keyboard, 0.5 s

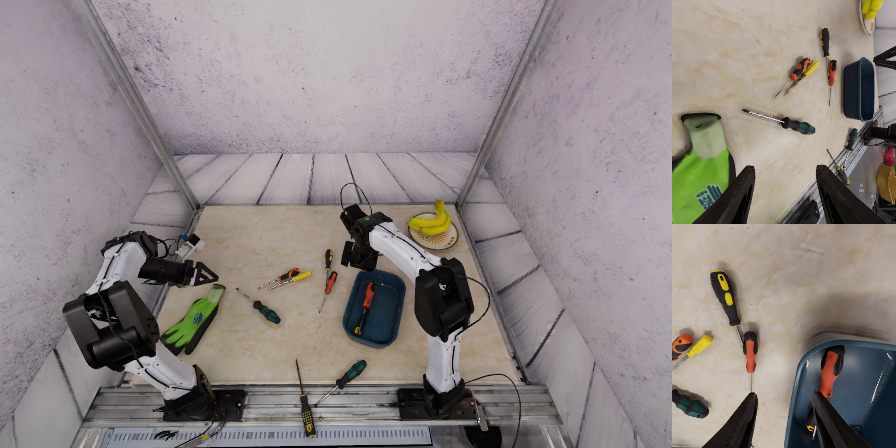R 58 769 493, -12 98 15, 97 15 -21, 46. L -380 732 427, 64 74 22, 77 -59 -25, 51. Camera 889, 0 75 66, 100 1 0

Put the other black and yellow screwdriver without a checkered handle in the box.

R> a48 f27 w40 i6 q6 l5 z5
